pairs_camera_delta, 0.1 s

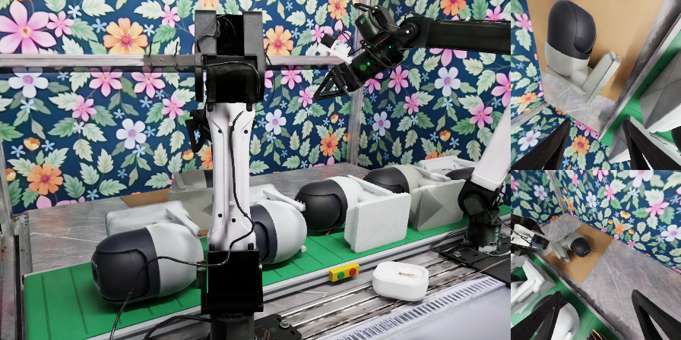R 169 -188 1016, -76 46 46, 38 -25 89, 95. L -106 -32 914, -27 83 49, 66 53 -53, 70. Camera 411, 1 -96 -27

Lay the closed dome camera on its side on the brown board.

R: position x=+0 y=+0 z=+0 rotation rx=-0.1 ry=-0.1 rz=+0.0 grip=+1 | L: position x=+0 y=-11 z=+4 rotation rx=+4.7 ry=-1.1 rz=-1.8 grip=+1
